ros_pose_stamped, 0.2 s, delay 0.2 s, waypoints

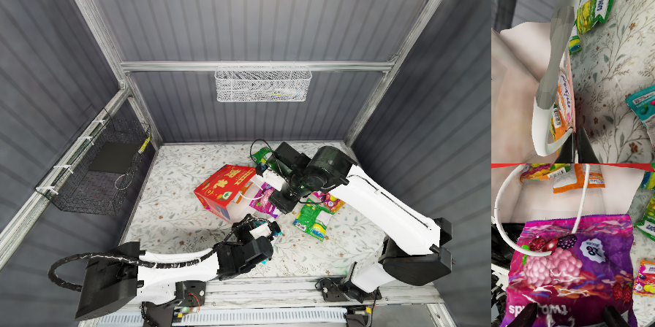R 220 -50 280, 23 19 -95, 76 -65 5, 51. L 219 46 144, 92 -15 -37, -40 -38 -83, 2. Camera -51 62 797, 63 -1 -78, -3 -100 0
right_pose: {position: {x: 0.2204, y: -0.0503, z: 0.2800}, orientation: {x: -0.897, y: -0.415, z: -0.146, w: 0.040}}
right_gripper: {position: 0.0506}
left_pose: {position: {x: 0.2186, y: 0.0455, z: 0.1444}, orientation: {x: -0.664, y: 0.492, z: -0.501, w: 0.258}}
left_gripper: {position: 0.0020}

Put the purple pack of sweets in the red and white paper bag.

right_pose: {position: {x: 0.2209, y: -0.0489, z: 0.2883}, orientation: {x: -0.894, y: -0.412, z: -0.166, w: 0.052}}
right_gripper: {position: 0.0453}
left_pose: {position: {x: 0.2186, y: 0.0455, z: 0.1444}, orientation: {x: -0.666, y: 0.491, z: -0.500, w: 0.257}}
left_gripper: {position: 0.0000}
